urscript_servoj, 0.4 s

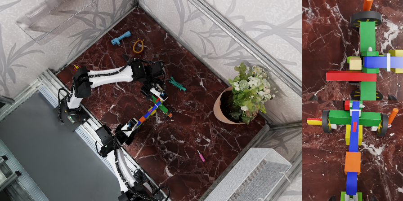R joints 81 91 58 -44 50 71, 177 -28 121, 78 1 -63, 4 -100 3, 34. L joints -29 121 107 -58 23 57, 386 17 122, 5 -47 -88, -100 -2 -5, 71. Camera 179 -152 1166, 15 15 -98, 71 -70 0
servoj([1.4056, 1.5838, 1.0089, -0.7722, 0.8698, 1.2392]) # right
rq_move(163) # right
servoj([-0.5030, 2.1181, 1.8628, -1.0098, 0.3967, 0.9948]) # left
rq_move(63) # left

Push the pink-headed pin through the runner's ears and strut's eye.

servoj([1.2983, 1.5743, 1.0730, -1.0347, 0.7528, 1.0077]) # right
rq_move(161) # right
rq_move(64) # left
